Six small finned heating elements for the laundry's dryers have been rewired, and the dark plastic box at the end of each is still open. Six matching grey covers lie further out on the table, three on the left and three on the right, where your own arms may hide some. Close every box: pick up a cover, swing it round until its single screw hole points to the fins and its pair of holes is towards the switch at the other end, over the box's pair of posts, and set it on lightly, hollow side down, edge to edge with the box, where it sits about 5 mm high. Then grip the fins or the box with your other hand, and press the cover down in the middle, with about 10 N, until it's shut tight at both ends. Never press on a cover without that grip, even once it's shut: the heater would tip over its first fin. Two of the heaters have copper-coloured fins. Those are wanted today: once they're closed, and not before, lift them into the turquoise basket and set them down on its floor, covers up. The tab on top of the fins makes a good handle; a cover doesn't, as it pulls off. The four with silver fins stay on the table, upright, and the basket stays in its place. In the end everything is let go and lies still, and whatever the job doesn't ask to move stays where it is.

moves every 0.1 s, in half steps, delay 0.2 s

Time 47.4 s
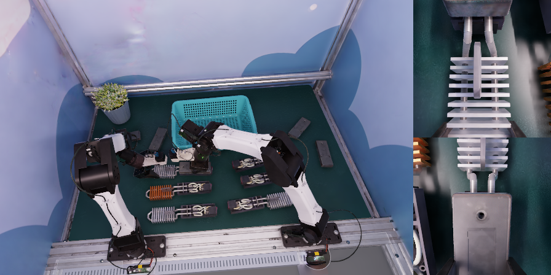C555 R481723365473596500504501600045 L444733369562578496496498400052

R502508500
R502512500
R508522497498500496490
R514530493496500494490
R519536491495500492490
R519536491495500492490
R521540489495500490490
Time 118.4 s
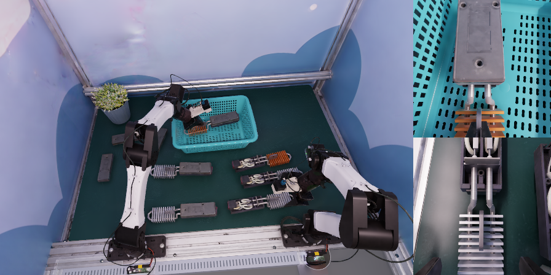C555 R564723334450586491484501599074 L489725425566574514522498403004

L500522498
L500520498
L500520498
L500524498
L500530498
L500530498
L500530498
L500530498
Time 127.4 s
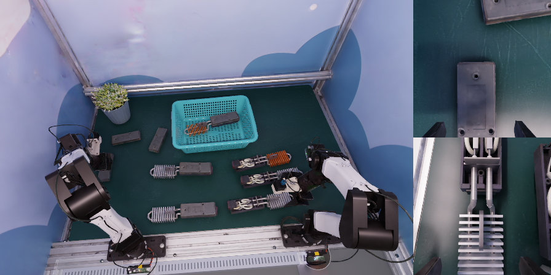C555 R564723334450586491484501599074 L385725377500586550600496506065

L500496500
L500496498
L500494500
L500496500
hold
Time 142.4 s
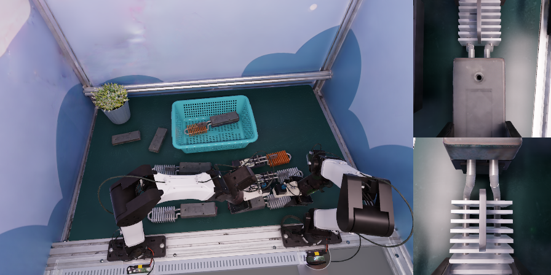C555 R567733334450586491484501599053 L531724331550586505516496401045

L453558479488500525490
L453558481488500525490
L453558479488500525490
L453558479488500525490
L453558479488500525490
L453558479488500525490
L453558481488500525490
L463548484491500519490
L473540486493500516490
L479534489495500514490
L483530491495500512490
L486524493495500510490
L488520493497500508490
L492516496498500506490
L496510498498500504490
L500506498500500502490
L500506498
L500506498500500500522
L500506498500500502522
L500506498500500502518
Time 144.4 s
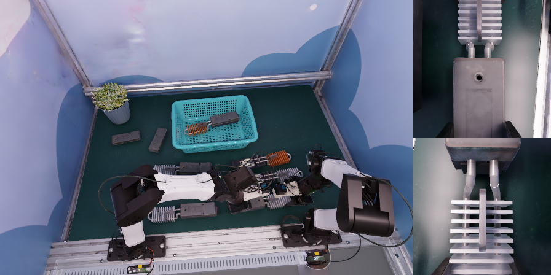C555 R567733334450586491484501599053 L531725331550586505516496401047

L500504498
hold
hold
hold
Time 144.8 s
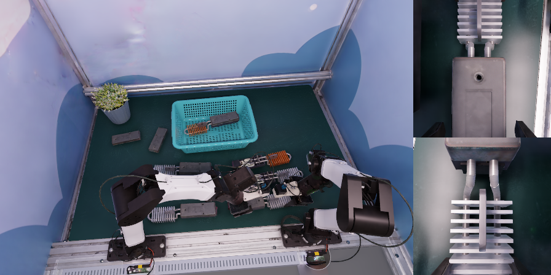C555 R567733334450586491484501599053 L531725331550587505516496401066

hold
hold
hold
R500498498498500500523 L492476501500496504500
R500498496498500500523 L482452501499492508500
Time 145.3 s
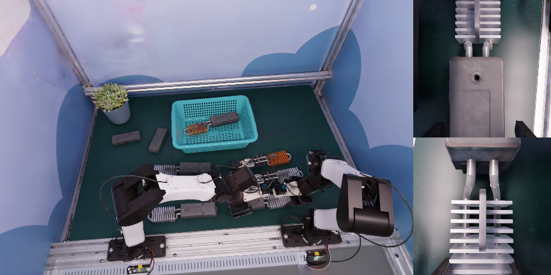C555 R567733334450586491484501599053 L531726331550587504516496401066

R498490494496500500518 L478426507502478506500
R499482490 L473404510506462500500
R499466488494500500500 L455402513506452496500
R499450488494502502500 L441412516506446494500
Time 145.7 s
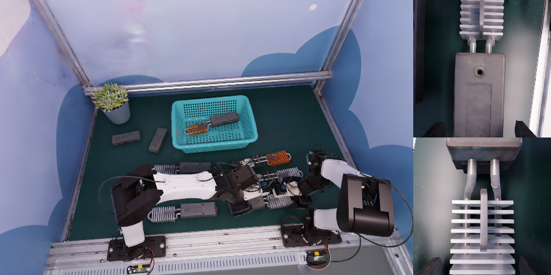C555 R567733334450586491484501599074 L529722331546589506521495402066

R508434495494500500500 L423444519504442494500
R516424499494500500500 L411472520502442496500
R525420516496500498500 L405500518500446500500
R530422528496498496500 L411506518500448500500
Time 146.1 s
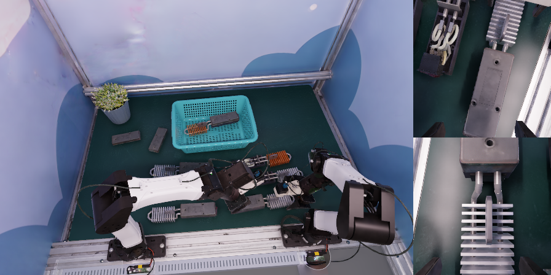C555 R567727333451586490484502599074 L523710332547586519543496410066

R528432532 L427504519502456500500
R527450542498496496500 L432500526504458498500
R527462552500496494500 L436498528504460498500
R528466566503496492500 L432500530504460498500
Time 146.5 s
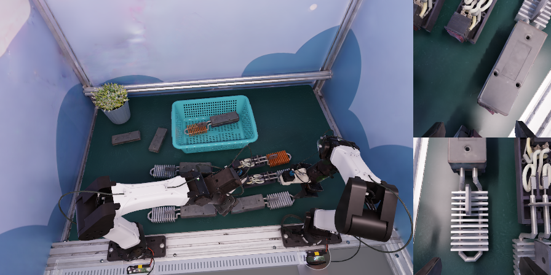C555 R572716340452588492485501599074 L512712332541587526561495421066

R524472558504498494500 L444496525504466498500
R526490560504498492500 L442498526504466500500
R530506562504498492500 L438498530504464500500
R537516577507498490500 L430502532504460500500
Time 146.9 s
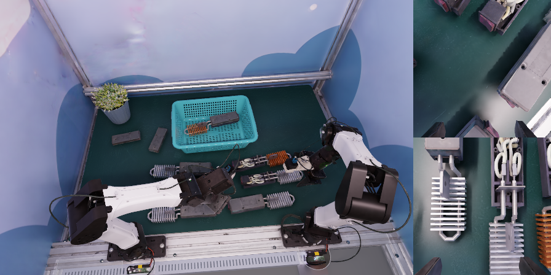C555 R576713350455589492484500599074 L504713335537587533573495432066

R532540564506500492500 L417502539504454500500
R523560544504500492500 L413502543504450500500
R513548523504498494500 L430498536504460502500
R507530514 L429498538504460502500
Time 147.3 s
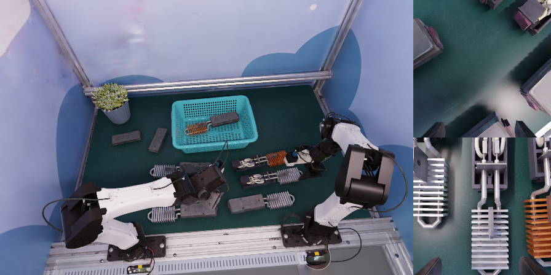C555 R580718358458590491484502599074 L496714339531587538584494446066

R505506514 L425500541504456502500
R505500512 L410500552504448502500
R504498506 L406500554506444502500
R502498504 L407498552506444502500
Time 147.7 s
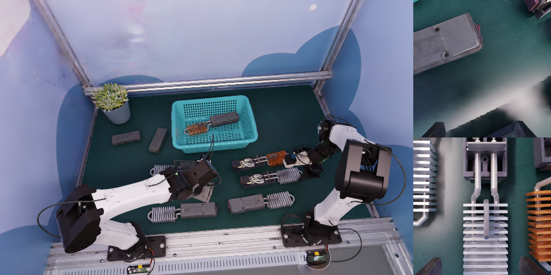C555 R581723359459591492484501599074 L487714345522587543593494465066

R502498504 L409498550504446502500
R502498504 L407498552504446502500
R502498504 L408498552504444504500
R502498504 L411500550504446504500
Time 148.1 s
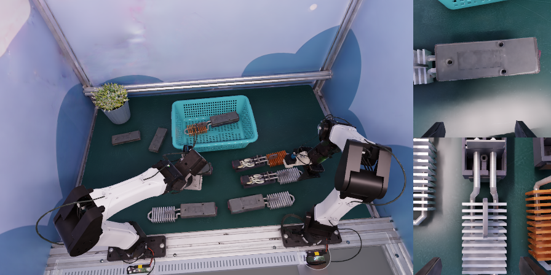C555 R581723360460591492483501599074 L476715354510587548599493492066

R500498504 L414500553504446506500
R500498504 L416496555504446504500
R500498504 L416492559506444504500
L416492557504444504500
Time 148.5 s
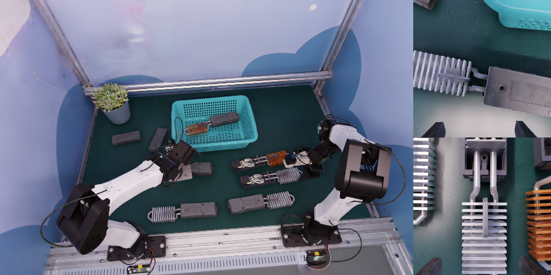C555 R581723360460591492483501599074 L463717362496588548598494519066

L414494555504446506500
L414494553504446506500
L415496551502446506500
L415496549502444506500
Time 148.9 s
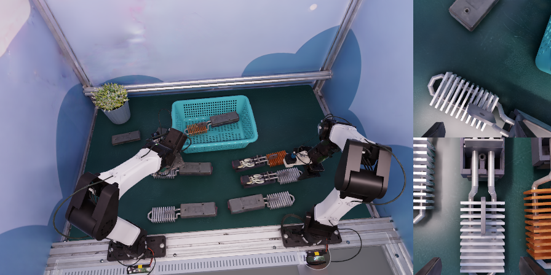C555 R581723360460591493483500599074 L452717371483588545589493545066

L415496547500444506500
L413496545499444508500
L411498540497444508500
L411498538497444508500
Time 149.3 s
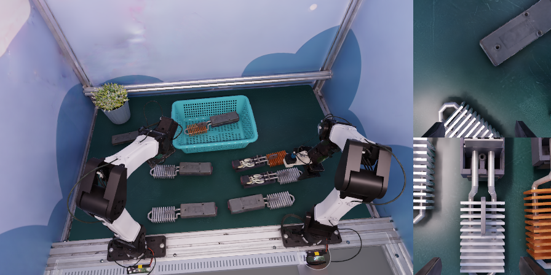C555 R581723360460591493483500599074 L442718381472588539573493568066

L412498534496444508500
L414498533495444510500
L414500531493444510500
L412500526491444509500
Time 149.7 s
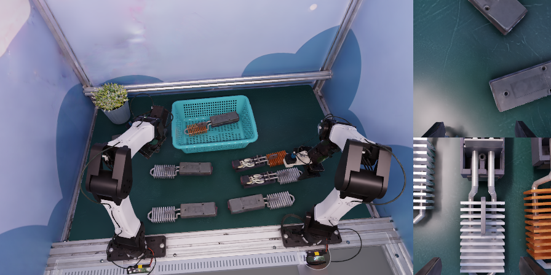C555 R581723360460591493483500599074 L431719391463588530552492585066

L412500522489444509500
L413500518489444509500
L413500515487444509500
L419502511488446507500
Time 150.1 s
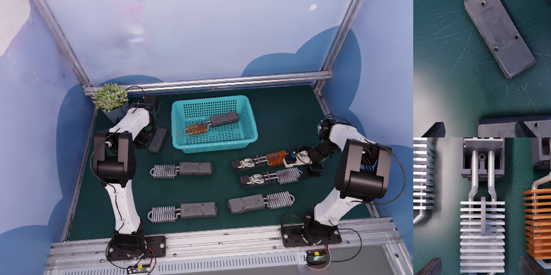C555 R581723360460591493483500599074 L420720401456588519527493596066

L425502507490452507500
L436502498490460507500
L455500483488472507500
L461502481488476507500
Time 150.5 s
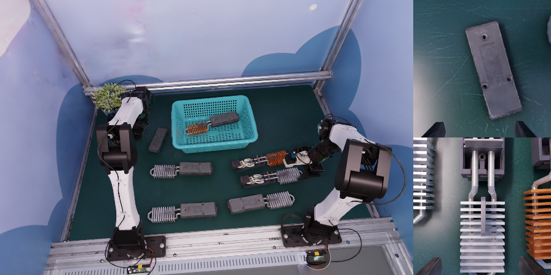C555 R581723360460591493483500599074 L410721409454588509503491600066

L463504482488478507500
L461506487490480507500
L459508483490482507500
L461506479488484507500
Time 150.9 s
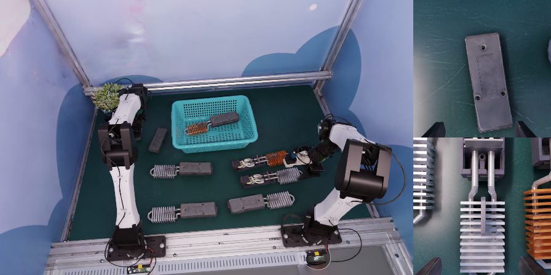C555 R581723360460591493483500599074 L407722412453588504492491599066

L463504482490484507500
L465502484490486507500
L465504482490486507500
L469502478488488507500
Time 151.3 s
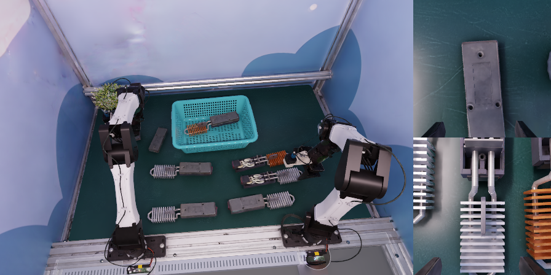C555 R581723360460591493483500599074 L404724414453588502485490598066

L472500474488492505500
L476500470486494505500
L478498471488496505500
L478498473488496507500
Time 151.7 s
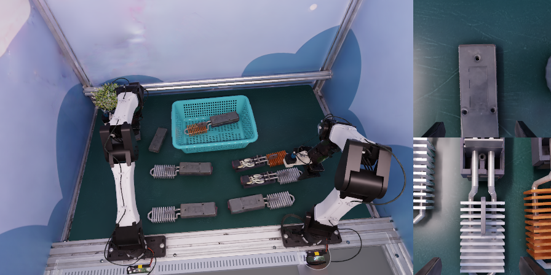C555 R581723360460591493483500599074 L403724415453588500481490598066

L478498475488496505500
L479500477490498505500
L487500485492498503500
L495500492
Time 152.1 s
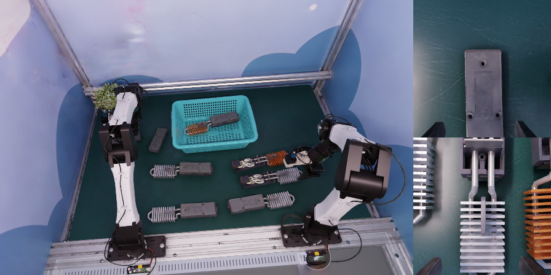C555 R581723360460591493483500599074 L401724413452588497480492598066

L500502496
hold
L502498504
L504498504
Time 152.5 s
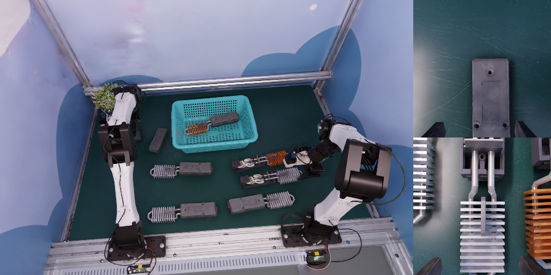C555 R581723360460591493483500599074 L400724411451587493479495598066

L502498504
L502500502
hold
hold
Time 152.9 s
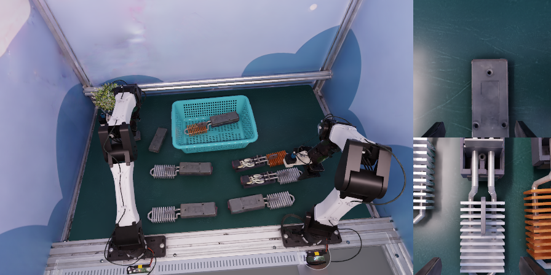C555 R581723360460591493483500599074 L400724411451587494479495598066

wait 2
L493508512
L485512523502500500500
R500516502 L487524521
R500530506 L488530505
R500538506 L490530495
R500540502502500500500 L490526497500500500500
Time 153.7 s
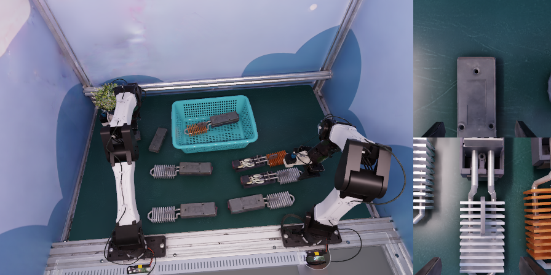C555 R581723361460591493483500599074 L399726415451587496479493597066

R498534500 L492522501
R498528498 L492520501
R498526496 L490512503
R496526494498500502500 L492514501
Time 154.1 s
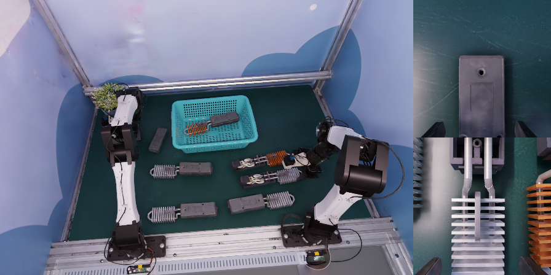C555 R582728362460591493483500599074 L399731414451587493479495598066

R497526490 L492510501502500500500
R497524490 L492504503
R497516490 L492498503
R497512492 L492498503
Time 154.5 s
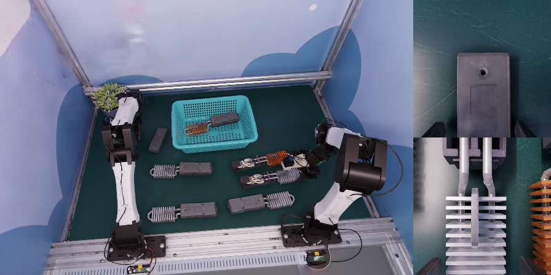C555 R582731362460591493483500599074 L399734413451587493479496598066

R497508492 L492498501
R495508492 L492498501
R495508490 L492498501
R495508490 L492498499
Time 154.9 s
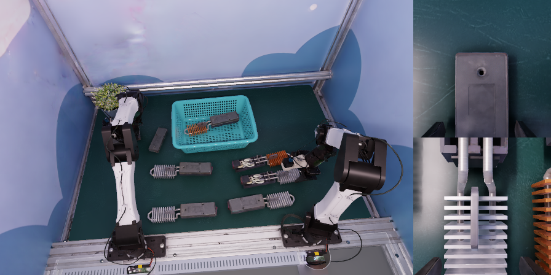C555 R582732362460591494483500599074 L399734414451587493479495598066

R497506490 L494498498
R498504496 L498496500
L500492502
L500490504
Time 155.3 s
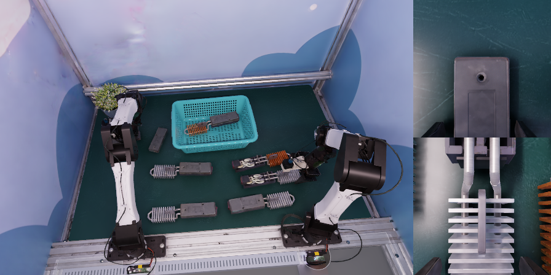C555 R581733361460591493483501599074 L398735413451587493478496598066

L500490504
L500490504
L500490502
L500490502
L500490502
L500490502
L500492502
L500494502
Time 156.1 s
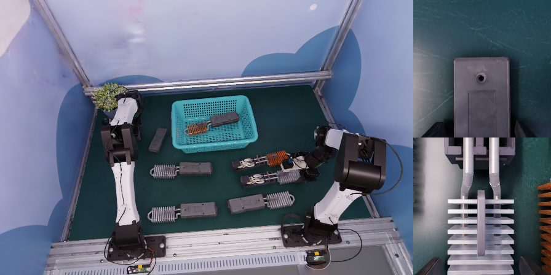C555 R581733361459591493483500599074 L398735413451587493479496598066

hold
hold
hold
R500500498500500500462 L500500500500500500464
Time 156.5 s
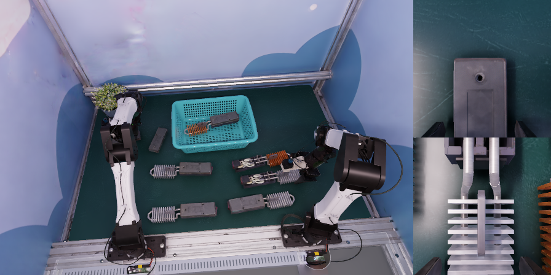C555 R581733361459591493483500599074 L398734414451587494479495598066

R500500498500500500462 L500500500500500500464
R500498500500500500479 L502500500500500500480
R500498500500500500484 L500500500500500500487
R500498500500500500484 L500500500500500500487
